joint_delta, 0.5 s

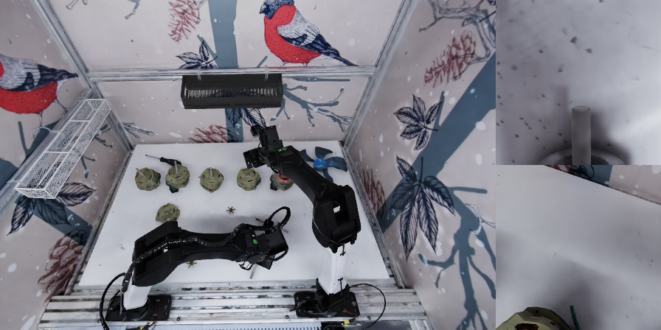R joints 23 110 94 -27 1 -2, 499 -96 197, 67 28 -69, 40 -92 2, 93. L joints -72 118 81 -39 -12 -46, 164 -96 27, 29 -14 -95, -43 -90 0, 65. Camera -121 -56 880, 64 0 -77, -2 -100 -1

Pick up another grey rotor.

R500500500500500500501 L500500500501501500435
